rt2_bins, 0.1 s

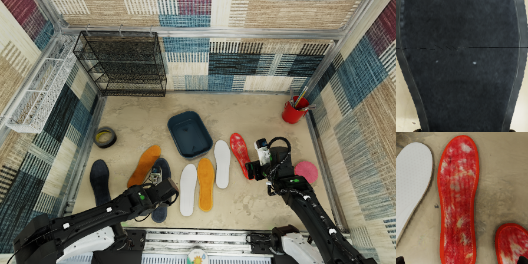R 288 -236 124, 60 19 -77, 30 -95 0, 86. L 165 158 63, 36 -1 -93, 3 -100 2, 64. Camera -19 -8 910, 49 2 -87, 2 -100 -1

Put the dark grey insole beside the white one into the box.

0 128 128 128 128 128 128 19 137 124 136 126 123 130 96
